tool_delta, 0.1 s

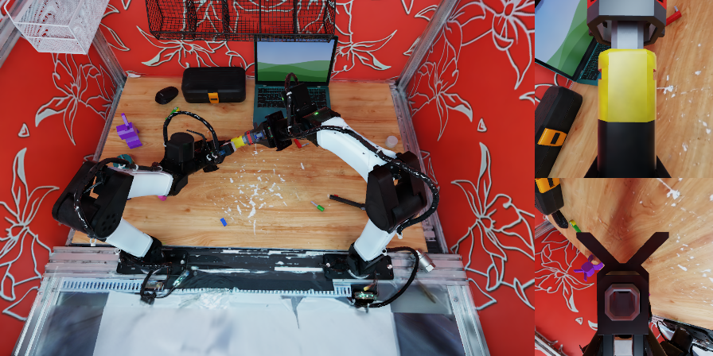R -22 694 497, -73 65 23, 33 62 -71, 28. L -137 778 514, 60 42 68, 35 63 -69, 33. Camera 869, 1 89 46, 100 -1 0

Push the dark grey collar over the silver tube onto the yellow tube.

R492503504499498499494 L507502500499504500488
